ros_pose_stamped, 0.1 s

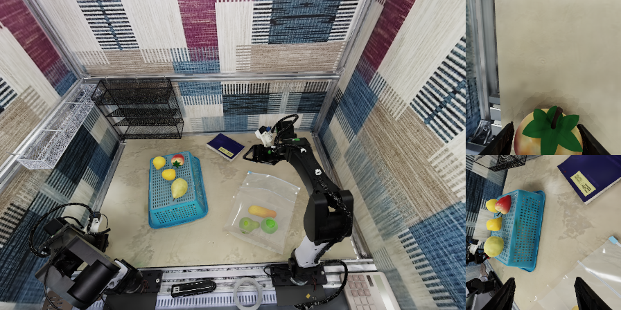R 394 -155 219, 32 71 -63, 29 -70 -65, 60. L 130 480 30, 18 18 -97, 6 -98 -17, 64. Camera -110 -75 883, 62 -1 -79, -4 -100 -2
right_pose: {position: {x: 0.3944, y: -0.1548, z: 0.2187}, orientation: {x: -0.899, y: -0.074, z: -0.208, w: 0.379}}
right_gripper: {position: 0.0599}
left_pose: {position: {x: 0.1297, y: 0.4804, z: 0.0298}, orientation: {x: -0.991, y: -0.024, z: -0.095, w: 0.088}}
left_gripper: {position: 0.0640}

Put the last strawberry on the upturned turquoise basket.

right_pose: {position: {x: 0.3942, y: -0.1547, z: 0.2187}, orientation: {x: -0.899, y: -0.074, z: -0.207, w: 0.378}}
left_pose: {position: {x: 0.1297, y: 0.4805, z: 0.0308}, orientation: {x: -0.991, y: -0.024, z: -0.099, w: 0.088}}
left_gripper: {position: 0.0553}
